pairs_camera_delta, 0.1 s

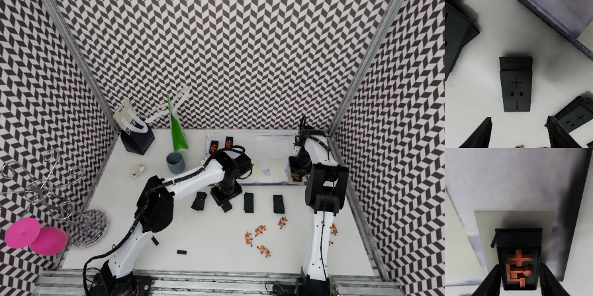R 334 117 999, 2 65 76, 100 4 -6, 38. L 16 207 900, 2 63 77, 84 -43 33, 61. Camera 881, -2 -64 -77

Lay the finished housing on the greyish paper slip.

R: grip=-3 | L: position x=-1 y=+5 z=-4 rotation rx=-0.6 ry=-0.3 rz=+0.6 grip=-1
